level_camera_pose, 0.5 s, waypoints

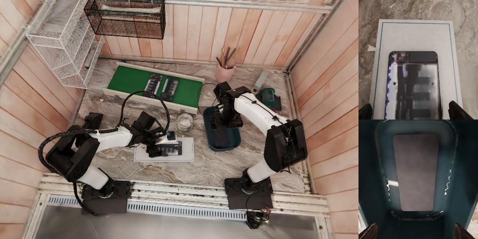R 203 844 403, 0 100 -1, 100 0 9, 86. L -61 912 337, 62 79 0, 0 0 -100, 86. Camera 942, 0 89 46, 100 0 0
R551711351500600499600500509086 L485728334562579500500500400086

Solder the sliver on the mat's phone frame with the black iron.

R551711351501600499600500509087 L468716337556582512524498403086
